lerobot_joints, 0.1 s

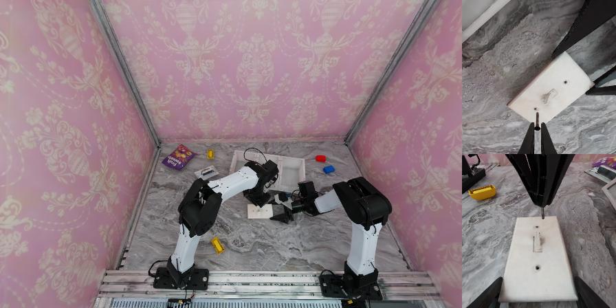R joints 19 117 42 22 -63 -48, 282 -51 25, -4 93 -37, 100 3 -4, 70. L joints -44 116 93 -62 1 -1, 288 21 84, 5 -8 -100, -68 -73 2, 5. Camera -134 88 897, 65 5 -76, 5 -100 -3
{"right_j1.pos": 18.5, "right_j2.pos": 116.9, "right_j3.pos": 42.1, "right_j4.pos": 21.5, "right_j5.pos": -63.2, "right_j6.pos": -48.3, "right_grip.pos": 75, "left_j1.pos": -44.1, "left_j2.pos": 116.1, "left_j3.pos": 93.4, "left_j4.pos": -62.2, "left_j5.pos": 1.5, "left_j6.pos": -0.6, "left_grip.pos": 5}

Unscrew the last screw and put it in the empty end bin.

{"right_j1.pos": 18.5, "right_j2.pos": 116.6, "right_j3.pos": 41.9, "right_j4.pos": 22.1, "right_j5.pos": -63.2, "right_j6.pos": -48.2, "right_grip.pos": 51, "left_j1.pos": -40.1, "left_j2.pos": 116.6, "left_j3.pos": 97.2, "left_j4.pos": -65.2, "left_j5.pos": 0.6, "left_j6.pos": 17.5, "left_grip.pos": 0}
